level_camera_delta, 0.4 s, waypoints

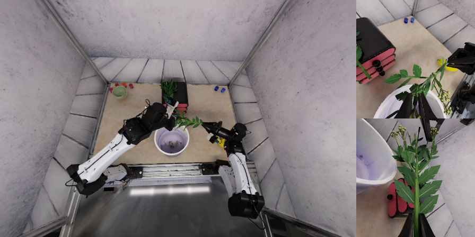R 195 647 253, -89 7 46, 20 -83 51, 7. L 23 568 262, 64 58 50, 72 -25 -64, 7. Camera 900, 6 91 41, 100 -6 0

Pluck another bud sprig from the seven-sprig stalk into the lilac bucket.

R500500500500500500493 L471478467504498495499
